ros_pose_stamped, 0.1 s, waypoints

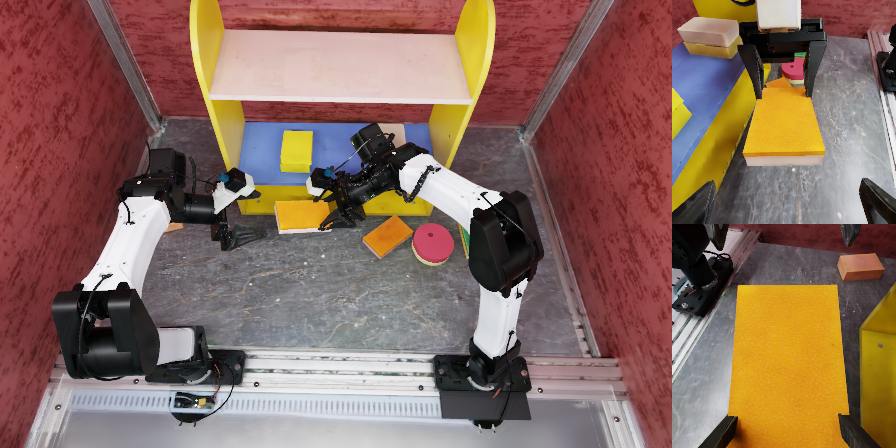R 288 50 185, -21 79 -58, 97 25 -1, 57. L 254 174 233, 22 -87 -45, -97 -24 -1, 91. Camera -191 22 923, 53 -1 -85, 2 -100 2
right_pose: {position: {x: 0.2876, y: 0.0499, z: 0.1853}, orientation: {x: -0.546, y: -0.701, z: -0.275, w: 0.366}}
right_gripper: {position: 0.0569}
left_pose: {position: {x: 0.2539, y: 0.1741, z: 0.2327}, orientation: {x: 0.668, y: -0.527, z: 0.418, w: 0.318}}
left_gripper: {position: 0.0908}

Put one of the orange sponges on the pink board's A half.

right_pose: {position: {x: 0.2876, y: 0.0499, z: 0.1853}, orientation: {x: -0.546, y: -0.701, z: -0.277, w: 0.365}}
right_gripper: {position: 0.0469}
left_pose: {position: {x: 0.2592, y: 0.1592, z: 0.2227}, orientation: {x: 0.672, y: -0.524, z: 0.417, w: 0.316}}
left_gripper: {position: 0.0911}
